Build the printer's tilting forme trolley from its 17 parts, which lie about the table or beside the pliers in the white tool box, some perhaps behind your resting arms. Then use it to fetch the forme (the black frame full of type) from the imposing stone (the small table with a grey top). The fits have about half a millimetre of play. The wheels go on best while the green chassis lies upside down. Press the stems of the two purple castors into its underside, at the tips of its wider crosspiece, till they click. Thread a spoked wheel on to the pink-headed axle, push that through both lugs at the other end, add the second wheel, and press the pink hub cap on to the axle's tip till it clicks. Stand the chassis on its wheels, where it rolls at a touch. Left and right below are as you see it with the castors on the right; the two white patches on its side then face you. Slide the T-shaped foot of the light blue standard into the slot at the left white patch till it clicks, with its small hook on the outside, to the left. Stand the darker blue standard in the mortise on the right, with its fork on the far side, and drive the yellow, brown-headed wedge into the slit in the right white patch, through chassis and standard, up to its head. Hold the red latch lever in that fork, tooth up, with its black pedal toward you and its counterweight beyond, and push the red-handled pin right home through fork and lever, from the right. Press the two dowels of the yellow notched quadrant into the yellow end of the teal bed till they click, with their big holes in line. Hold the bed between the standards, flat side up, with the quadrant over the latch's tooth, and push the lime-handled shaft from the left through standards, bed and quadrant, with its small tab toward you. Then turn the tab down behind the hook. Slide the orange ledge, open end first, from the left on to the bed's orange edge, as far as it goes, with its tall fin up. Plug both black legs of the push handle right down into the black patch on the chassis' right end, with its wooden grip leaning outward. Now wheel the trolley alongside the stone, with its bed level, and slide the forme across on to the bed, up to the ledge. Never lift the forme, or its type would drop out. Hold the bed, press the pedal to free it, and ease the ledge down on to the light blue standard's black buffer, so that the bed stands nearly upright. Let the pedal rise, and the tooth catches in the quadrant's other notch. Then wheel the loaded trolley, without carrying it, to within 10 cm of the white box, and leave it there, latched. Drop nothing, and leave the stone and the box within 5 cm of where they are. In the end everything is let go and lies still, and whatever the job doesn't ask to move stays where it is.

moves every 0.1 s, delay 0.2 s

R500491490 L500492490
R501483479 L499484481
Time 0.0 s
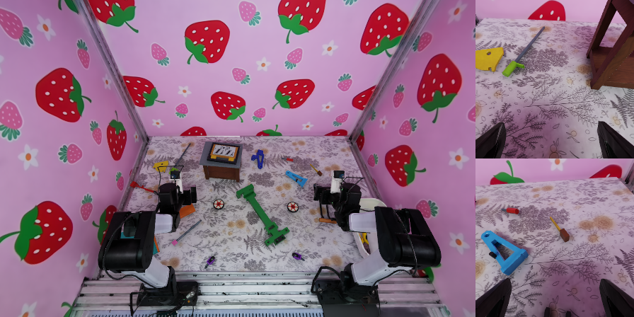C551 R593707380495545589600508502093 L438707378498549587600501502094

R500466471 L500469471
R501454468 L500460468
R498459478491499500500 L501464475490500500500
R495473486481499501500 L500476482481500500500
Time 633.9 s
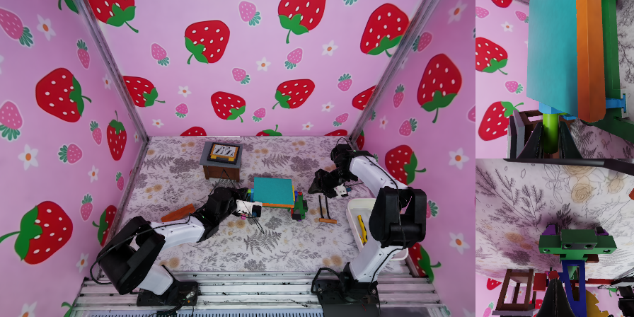C551 R570696366452588506490502400000 L505690363556536575498591458015

R486506504
R488504503
R490504502
R491504501
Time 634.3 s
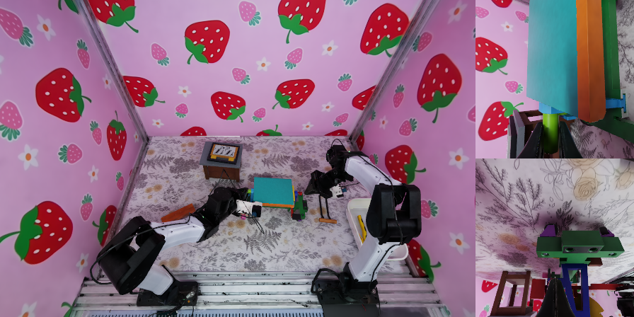C551 R567699367451587504492501400000 L505690363556536575498591458015

R489502500500499501500 L503500497500502500490
R488501499500499503500 L507499495500503499490
R487500499500499504500 L509498493500505498490
R486499499500498506500 L511497492500506498490
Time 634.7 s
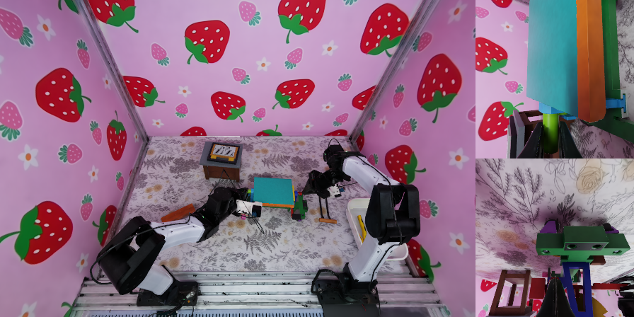C551 R565699367451587504493501400000 L505690363556536575498591458015

R486499499500498505500 L511497492500506498490
R487499499500498505500 L510497492500506498490
R490500499500498504500 L508498494500505499490
R493501500500499502500 L505499496500503499490
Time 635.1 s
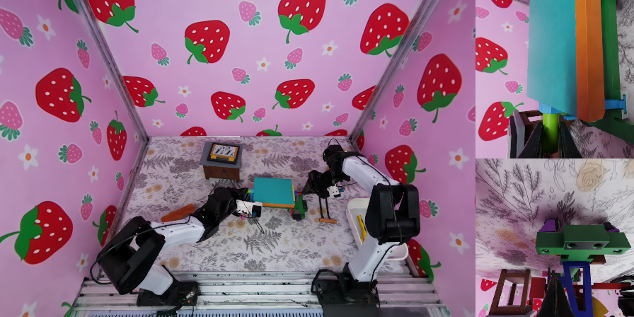C551 R565699367450587504492501400000 L505690363556536575498591458015

R496502500 L503499498
R496502500 L502499498500502500490
R498503500500500500500 L500500500500501500490
R501504500500500499500 L498500501500499501490
R501504500
R501504500
R501504500
R501504500
R501504500
R501504500
R501503500
R500503500
R500502500
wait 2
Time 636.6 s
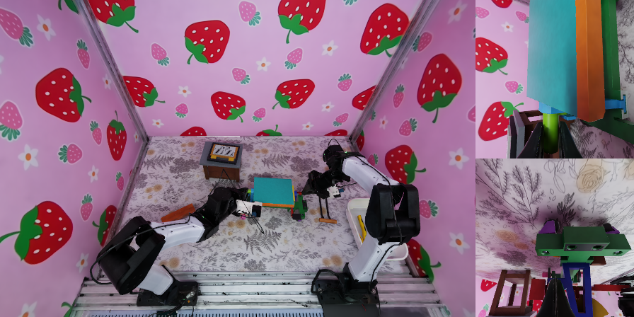C551 R565699367451587504492501400000 L505690363556535575498591458015

hold
L500500501500500500515
L501499501500501500515
L501499501501501500513
L502497501
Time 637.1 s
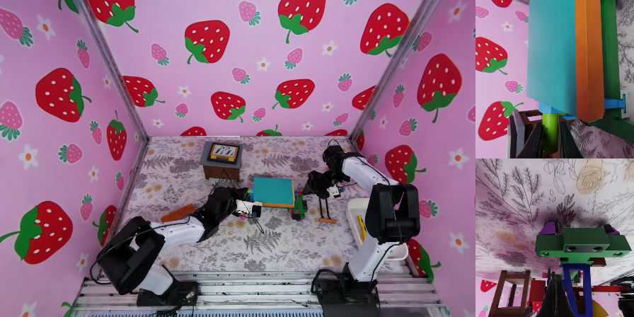C551 R565700367451587504492501400000 L505690363556537574497590457029

L503495501
L503495501
L503495501
L503495501
L503495501
L502496501
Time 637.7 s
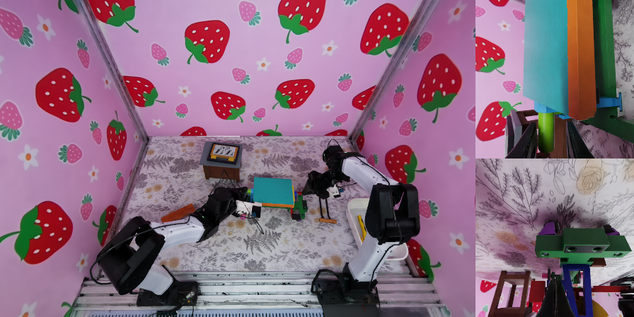C551 R565700367451587504493501400000 L505690362556537574497590457029

L502497501
hold
hold
hold
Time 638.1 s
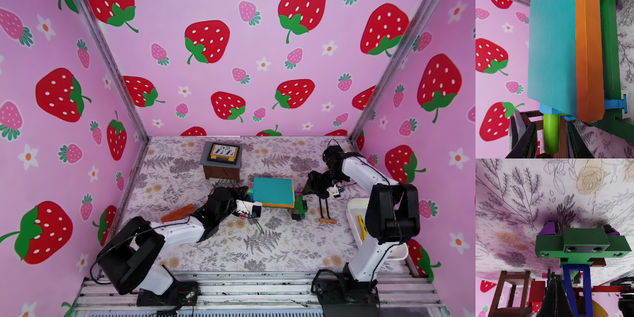C551 R565700367451587504493501400000 L505689363557535574497591459029

hold
hold
L500502500
hold
hold
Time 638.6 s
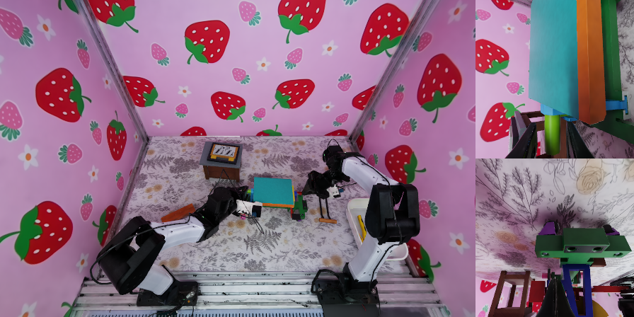C551 R565700367451587504493501400000 L505689363557535574497591459029

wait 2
R511490500500500500540 L496493495
R521480499500500500540 L492485489
R522477494505495497540 L486481488498498501500
R519479489510490494540 L482481489497497501500
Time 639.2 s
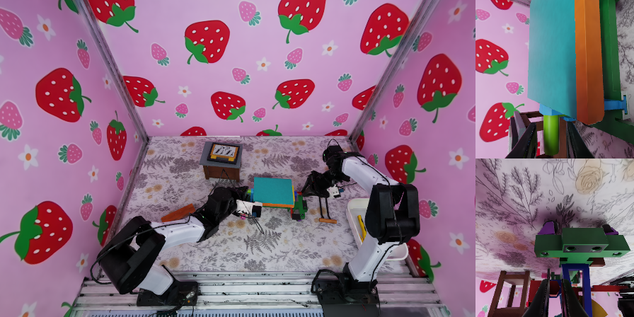C551 R565699367451587504493500400027 L505689363557535574497591459029

R512485482513484491540 L479496496493495504500
R508487480517481490527 L478508503490494506500
R508491480518480488511 L477513509488492506500
R508495483518480488500 L478512510488492506500
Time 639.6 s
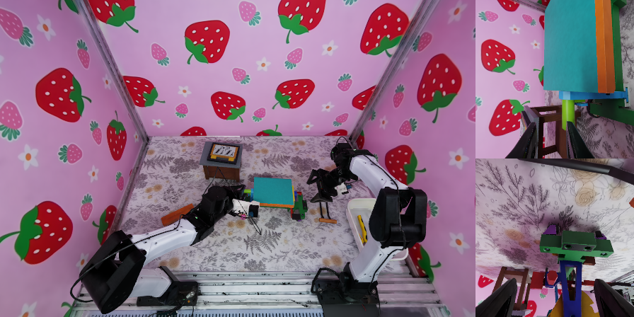C551 R571695365455589507500509400085 L501682360556535575498591459029

R509496488520480487500 L476512511487491506500
R510497491521480487500 L472515512485490506500
R510498492521479486500 L465519511482488507500
R510497493521479486500 L461522509480487508500
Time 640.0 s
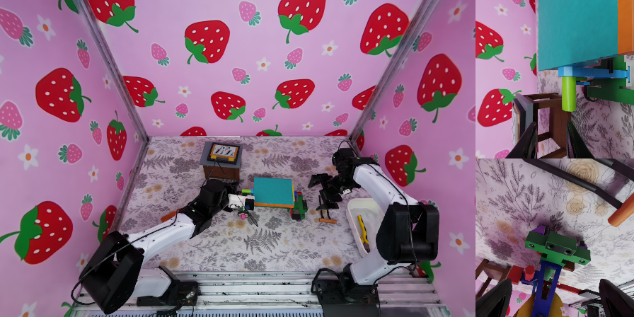C551 R572694358462592512520521404092 L495684364548545575496587451029

R511498494521479485500 L459522506478486508500
R511498495520480485500 L458523503477486507500
R512499495520480484500 L457522499477486507500
R512499496520480484500 L456522495476486507500
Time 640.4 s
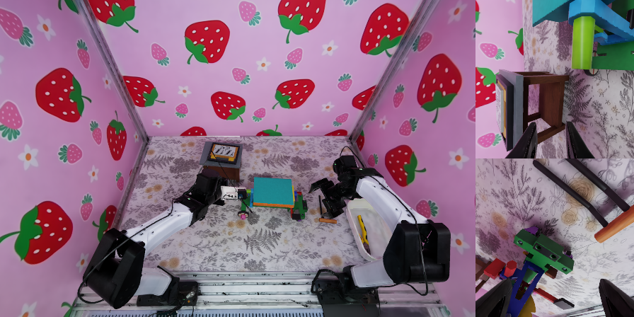C551 R574695352472594521544532416092 L482688370533561572499577436029

R512500496520480483500 L457520490476486506500
R512499498520480483500 L456518487476486505500
R512500499520480482500 L456517483476486504500
R513500500520480482500 L457515480475486504500
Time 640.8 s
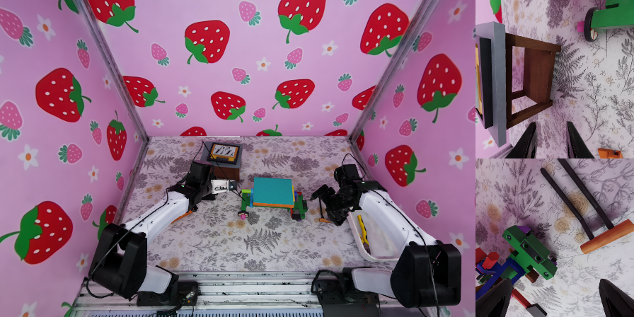C551 R577697347479593529561535429092 L471691372521573565505566425029

R513500500519481481500 L459514477475486503500
R514499501519481481500 L460513474475485503500
R513500501519482480500 L460515470475485502500
R514500502519482480500 L461516467474485502500
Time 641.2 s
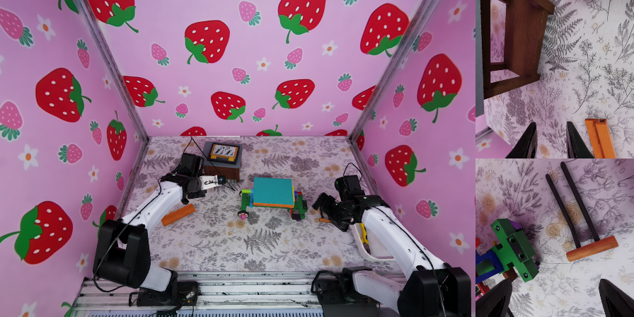C551 R580700343487592538578533447092 L458693371509584553515551415029

R513500502518483480500 L463517465474485501500
R514499504518484480500 L465516464474485500500
R513499505516485481500 L469520464476486500500
R511498506515487483500 L474522465478488499500
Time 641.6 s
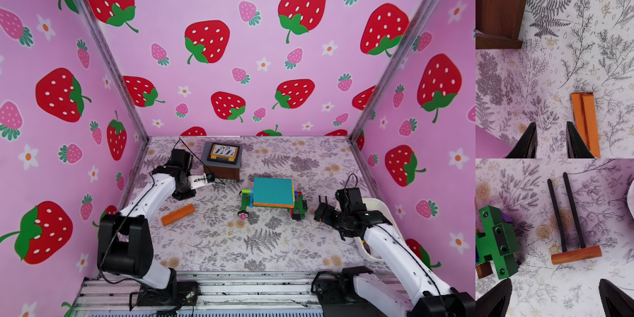C551 R583703339495588548591524466092 L445696366501593536528534410029

R510497508514489485500 L480522467480490499500
R506494509511492490500 L488515473485493499500
R506493510510494491500 L491514475487494499500
R505493510510495493500 L493513476488495498500
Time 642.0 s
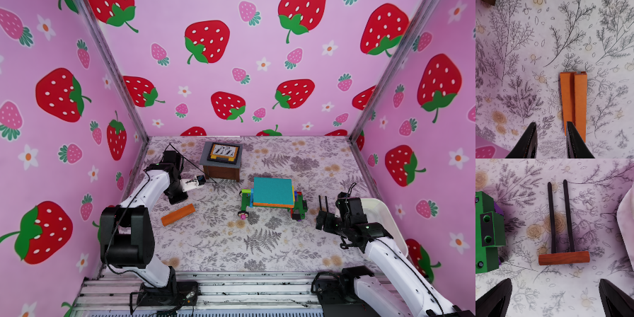C551 R586705337501584555597512480092 L437702360497598521539520410029

R504495508510496493500 L492515476488494498500
R504495507509496494500 L493516475487495498500
R503493508509497495500 L495515474488496499500
R504493508509498495500 L496514474488496499500
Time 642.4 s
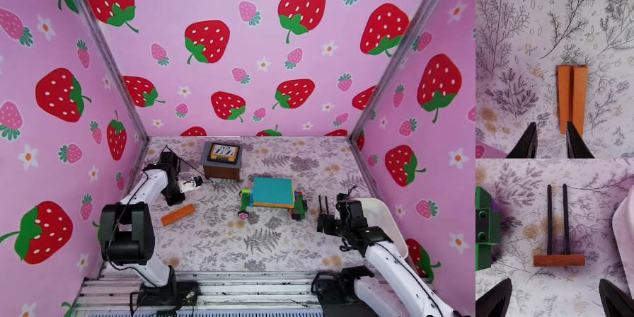C551 R587706337503582557599506485092 L434704359497599517543516411029

R504494508509498495500 L495513474488496499500
R503494508508498496500 L495513475488495499500
R503494508508498496500 L495512476488496499500
R502492509507498497500 L498510476489497499500
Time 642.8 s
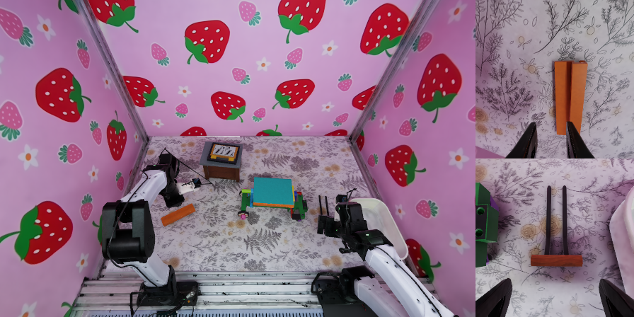C551 R587707337505580559599503488092 L433706357497599513545513412029

R502492509507499498500 L499508477490498499500
R501492509507499499500 L500506478491498499500
R501492509507500499500 L500506478491498499500
R501493507506500500500 L500506478491498499500
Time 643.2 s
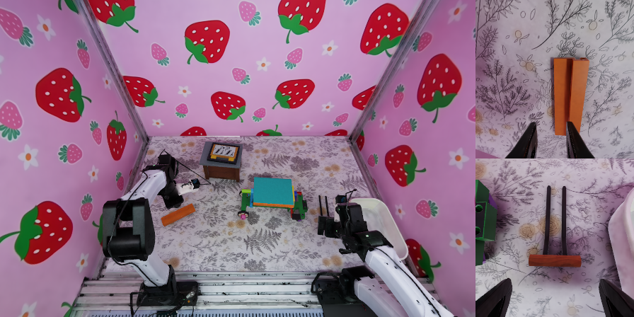C551 R588707337506580560599501490092 L432708357497599512546512412029

R501495505504500500500 L500505481492498499500
R500498502 L500502487494499499500
L500501493497499499500
L500500497
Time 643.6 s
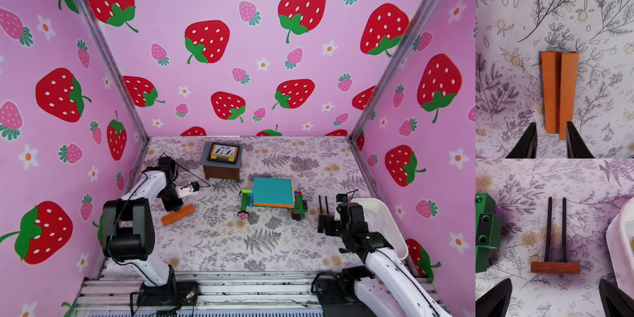C551 R588705339506576565600501491092 L432709353498600506548506412029

L500500499
hold
hold
hold
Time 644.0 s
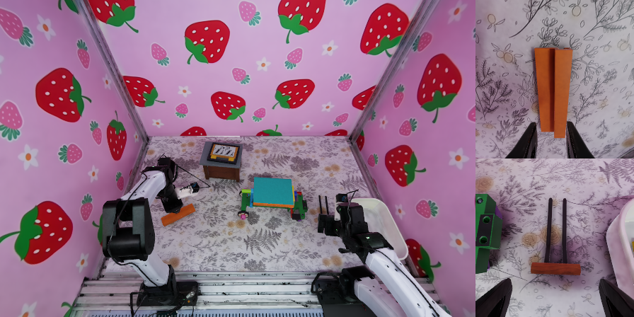C551 R588705339506576565600501491092 L432709351498600503548504412029

L500500501501501500538
L500500501501501500538
R501503501 L500503501501500500520
R501506502500501500500 L500505502
R500509503 L500507503
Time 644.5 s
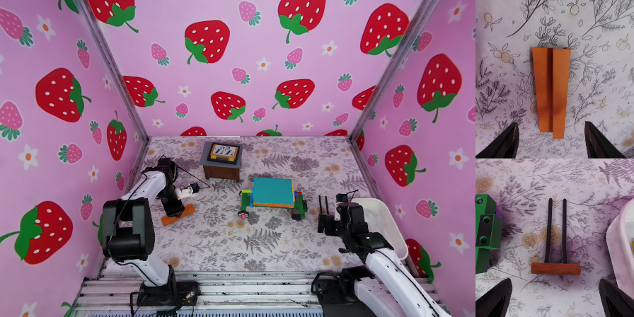C551 R588705339506576565600501491092 L432709351498600503548503412067

R500508504501502500500 L500508504
R501505505 L500506505
R501505506 L500508505
R501505506 L500509505
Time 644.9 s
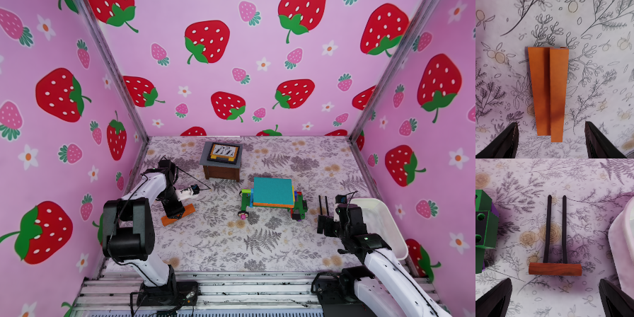C551 R588708339506576565600500490092 L432711350498600503548503412067

R501507506 L500511504
R501507506501503501500 L500511504
R501504506501503501500 L500508505
R501504506502503501500 L500508505
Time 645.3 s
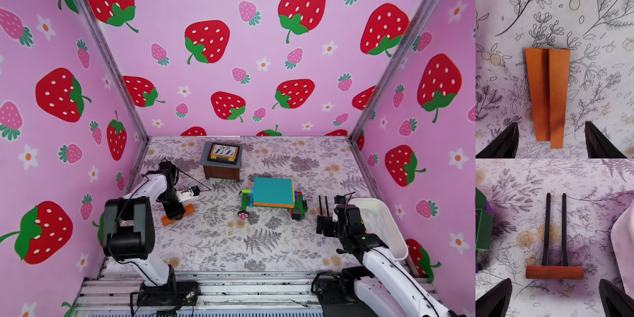C551 R588710340507576565599500490092 L432714350499600502548503412067

R502505506502502501500 L500508505
R502506506 L500510505
R501506506 L500511505
R500504506 L500509505
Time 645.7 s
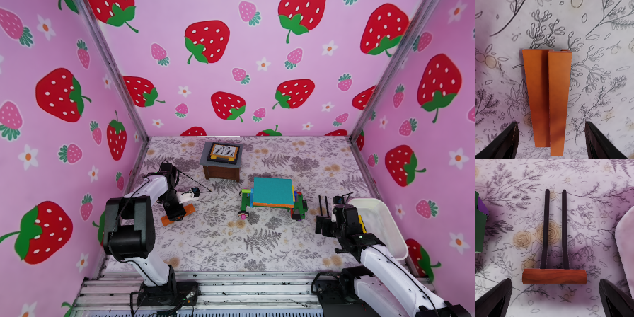C551 R588713341507577564599500489092 L432716350498600503548503412067

R499505506 L500508505
R499505507 L500508505
R499507507 L500510505
R500507506 L500511504
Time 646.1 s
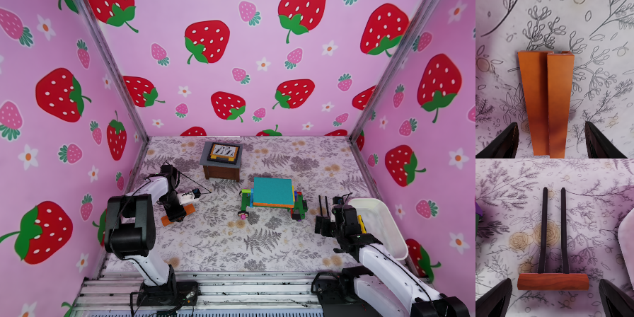C551 R589715342508576564599500488092 L432718350499600503548503412067

R500504506 L500509505
R499501505 L500506505
R498499505 L500503505
R497500503 L500502505
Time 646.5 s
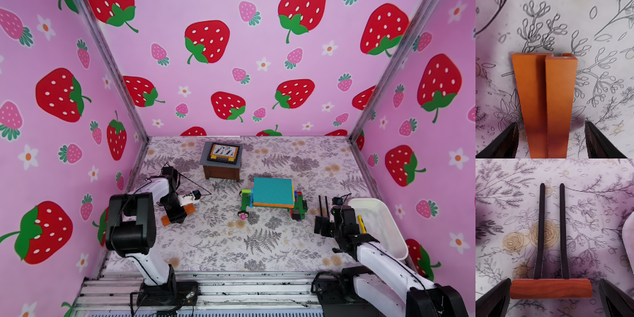C551 R589717343509576564599500487092 L432721350499600503548503412067

R498501502 L500502504
R498501501 L500502504
R498501500 L500501503
L500501502
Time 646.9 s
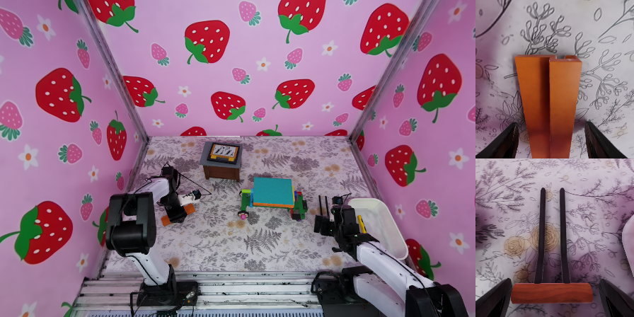C551 R589717344509576565599500487092 L432721350498600503548504413067

hold
hold
hold
R500500500500501500460 L500500500501500500460
